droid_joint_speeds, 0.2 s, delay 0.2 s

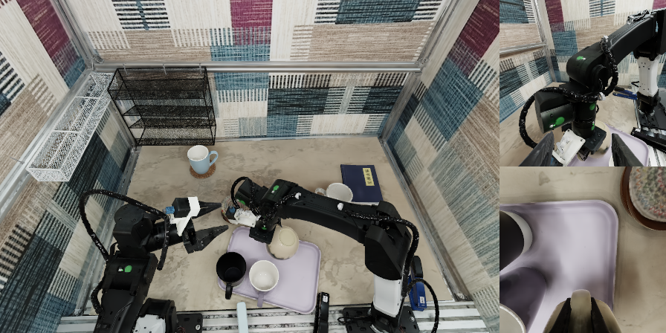R joints 55 110 92 -62 -2 -16, 231 30 110, 6 16 -99, 94 -34 0, 16. L joints -6 35 37 -7 66 10, 176 131 330, 31 -95 -4, -95 -31 -8, 55. Camera -120 60 883, 63 -1 -78, -3 -100 -1

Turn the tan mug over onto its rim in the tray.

[-0.01, 0.00, -0.01, -0.01, -0.01, 0.01, 1.00, 0.00, 0.01, 0.00, 0.01, 0.00, 0.00, 0.41]
